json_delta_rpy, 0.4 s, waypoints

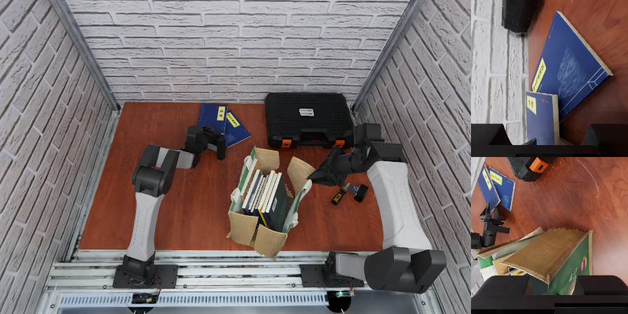R 244 -221 232, 34 45 -83, -47 -68 -56, 11. L 599 127 24, 78 -49 -38, -41 5 -91, 31. Camera -118 25 928, 54 -1 -84, -1 -100 1

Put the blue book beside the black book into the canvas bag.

{"right": {"position": {"x": 0.0, "y": 0.2, "z": 0.0}, "rotation": {"roll": 0.0, "pitch": 0.0, "yaw": -0.1}, "grip": 0.00}, "left": {"position": {"x": 19.9, "y": 16.4, "z": 1.8}, "rotation": {"roll": 0.4, "pitch": -1.3, "yaw": 2.2}, "grip": 0.43}}
